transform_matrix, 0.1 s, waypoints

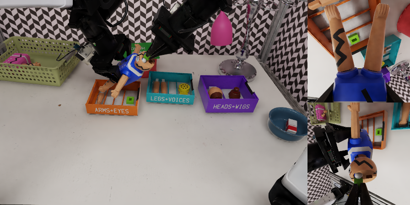R 309 -44 236, 21 60 -77, -8 -78 -62, 5. L 373 32 144, 19 -39 -90, 88 -34 33, 60. Camera -157 -24 480, 76 -5 -65, -4 -100 3
right matrix: 0.974 -0.077 0.212 0.309 -0.192 -0.777 0.599 -0.044 0.119 -0.625 -0.772 0.236; gripper: 0.005
left matrix: 0.434 0.880 0.192 0.373 0.858 -0.339 -0.386 0.032 -0.275 0.332 -0.902 0.144; gripper: 0.060

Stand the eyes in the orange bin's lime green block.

right matrix: 0.973 -0.070 0.219 0.304 -0.192 -0.772 0.605 -0.045 0.127 -0.631 -0.765 0.243; gripper: 0.000
left matrix: 0.414 0.891 0.187 0.377 0.876 -0.334 -0.348 0.042 -0.248 0.308 -0.919 0.131; gripper: 0.019
